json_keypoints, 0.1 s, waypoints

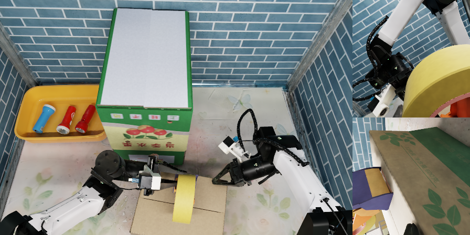R 243 -151 194, -14 85 -51, 13 -50 -86, 0. L 218 -41 296, -18 -98 8, -86 12 -49, 24. Camera -5 5 963, 52 -5 -85, -2 -100 4
{"right": {"points": [259.7, -253.2, 255.1, 242.1, -146.3, 202.5, 244.6, -156.2, 185.4]}, "left": {"points": [240.1, 76.8, 286.2, 199.3, -38.2, 285.5, 237.6, -43.4, 307.2]}}

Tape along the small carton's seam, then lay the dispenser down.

{"right": {"points": [256.2, -253.2, 237.7, 234.2, -153.4, 174.0, 236.8, -165.0, 158.0]}, "left": {"points": [190.4, 80.6, 262.9, 151.1, -33.3, 262.8, 169.5, -37.8, 270.1]}}
